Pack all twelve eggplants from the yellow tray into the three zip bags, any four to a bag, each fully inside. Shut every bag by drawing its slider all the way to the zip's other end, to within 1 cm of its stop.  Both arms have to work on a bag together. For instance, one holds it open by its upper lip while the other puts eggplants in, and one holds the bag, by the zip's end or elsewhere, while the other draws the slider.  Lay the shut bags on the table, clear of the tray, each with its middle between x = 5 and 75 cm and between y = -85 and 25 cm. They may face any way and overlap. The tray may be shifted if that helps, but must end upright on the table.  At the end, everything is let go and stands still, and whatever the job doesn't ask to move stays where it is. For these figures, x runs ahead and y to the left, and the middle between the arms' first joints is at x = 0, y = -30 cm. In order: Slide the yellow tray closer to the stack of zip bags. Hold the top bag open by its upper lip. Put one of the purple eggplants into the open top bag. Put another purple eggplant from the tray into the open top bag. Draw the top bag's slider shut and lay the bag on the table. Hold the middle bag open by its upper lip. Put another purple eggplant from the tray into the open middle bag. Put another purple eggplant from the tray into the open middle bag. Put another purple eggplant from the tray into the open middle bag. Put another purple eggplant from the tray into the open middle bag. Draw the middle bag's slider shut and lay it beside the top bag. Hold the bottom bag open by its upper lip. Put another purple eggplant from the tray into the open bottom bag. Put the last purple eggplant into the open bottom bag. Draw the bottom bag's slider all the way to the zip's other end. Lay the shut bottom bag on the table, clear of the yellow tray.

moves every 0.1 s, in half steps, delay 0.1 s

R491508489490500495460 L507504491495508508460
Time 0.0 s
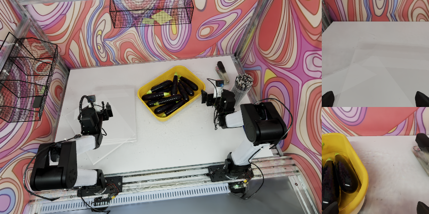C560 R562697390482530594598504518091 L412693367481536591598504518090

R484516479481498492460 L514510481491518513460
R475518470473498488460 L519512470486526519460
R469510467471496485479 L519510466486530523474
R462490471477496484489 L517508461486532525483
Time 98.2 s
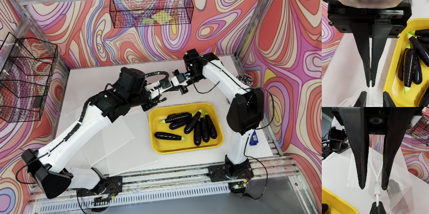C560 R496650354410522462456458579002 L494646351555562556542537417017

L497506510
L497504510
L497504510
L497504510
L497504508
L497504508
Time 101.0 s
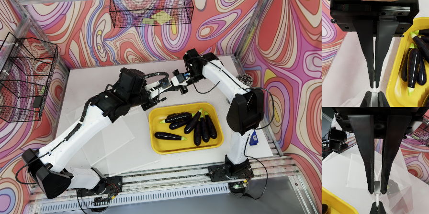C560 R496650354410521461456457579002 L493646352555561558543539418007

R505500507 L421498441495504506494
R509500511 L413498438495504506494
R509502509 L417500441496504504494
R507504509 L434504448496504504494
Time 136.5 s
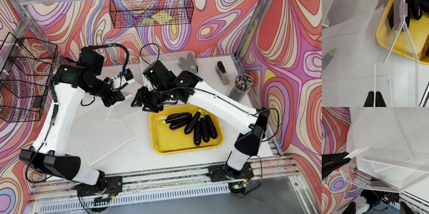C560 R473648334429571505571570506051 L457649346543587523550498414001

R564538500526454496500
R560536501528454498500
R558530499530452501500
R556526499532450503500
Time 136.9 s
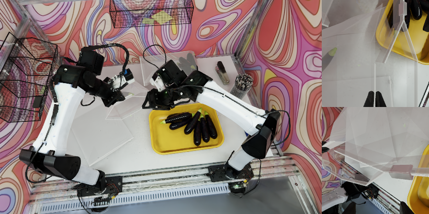C560 R483654336431572501570566528051 L457649346543587523550498414001

R554524501532450503500
R554530501532450503500
R554534499530450503500
R556536497528450500500
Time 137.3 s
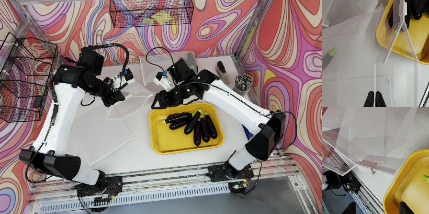C560 R491658340430572498561560552051 L457649346543587523550498414001

R556532497528450500500
R557534495528450500500
R557538491526448500500
R557540491524448500500
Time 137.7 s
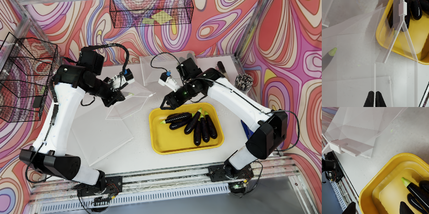C560 R500663344431573495548550572051 L457649346543587523550498414001

R557540491524448500500
R555544491522450500500
R555552491520450500500
R555554491518450498500
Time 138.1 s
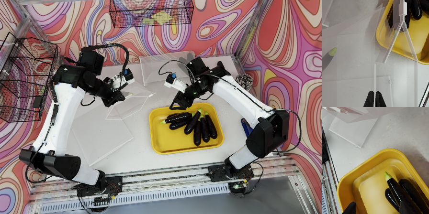C560 R509667347433574494531536588051 L457649346543587523550498414001

R555556493516450497500
R555554491516450497500
R555552489514450499500
R555550487514452499500
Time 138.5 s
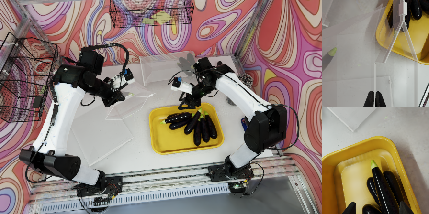C560 R518673351436576491511521597051 L457649346543587523550498414001

R554548485512454499500
R536538477504466500500
R534536477500468498500
R534536477498472498500
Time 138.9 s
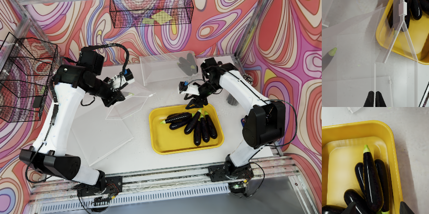C560 R525677355438577490493507600051 L457649346543587523550498414001

R536536479498474498500
R528528478494482497500
R524526476492484497500
R522528474490486495500
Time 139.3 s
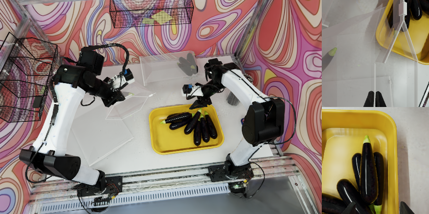C560 R529679356438578489482500598051 L457649346543587523550498414001

R522528476488488495500
R524528476488490495500
R524528476486490495500
R524526476486490495500
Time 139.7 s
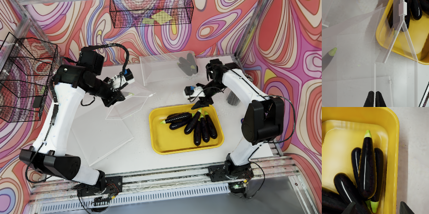C560 R532681357439579488476496597051 L457649346543587523550498414001

R520524474486492495500
R514520473484494497500
R511516471484498497500
R509516471482500496500
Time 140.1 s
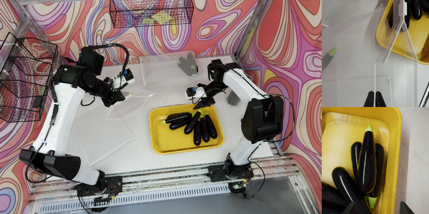C560 R534682357440579488472494596051 L457649346543587523550498414001

R509514471482500496500
R509516471480500496500
R507514470480500496500
R506514472482502496500
